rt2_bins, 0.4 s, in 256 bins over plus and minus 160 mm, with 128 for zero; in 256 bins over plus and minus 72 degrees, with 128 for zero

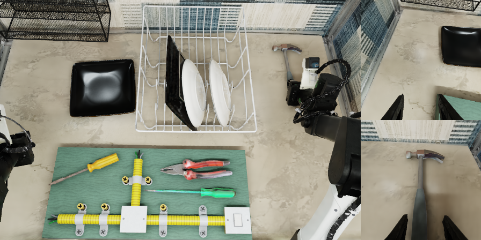R 521 -413 42, 84 -5 -54, -3 -100 4, 47. L 296 364 175, 74 13 -66, 17 -98 1, 44. Camera 14 -6 881, 42 -3 -91, -3 -100 2

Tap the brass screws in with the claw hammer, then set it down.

0 139 126 112 128 128 128 129 128 128 128 128 128 128 133
